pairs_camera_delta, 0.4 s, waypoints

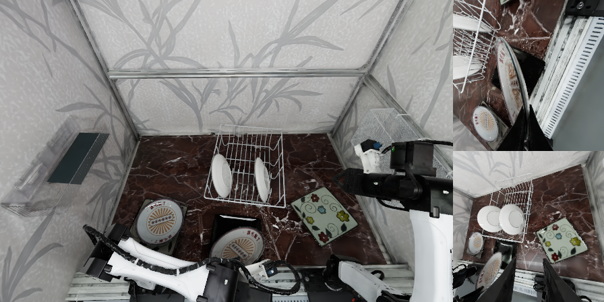R 346 87 612, -26 3 97, 95 19 25, 40. L 40 358 617, 24 22 95, 32 90 -29, 4. Camera 876, 0 -64 -77

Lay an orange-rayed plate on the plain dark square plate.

R: position x=+0 y=+0 z=+0 rotation rx=+0.0 ry=+0.0 rz=+0.0 grip=+1 | L: position x=-1 y=+25 z=+86 rotation rx=+29.1 ry=-6.4 rz=+16.4 grip=-4
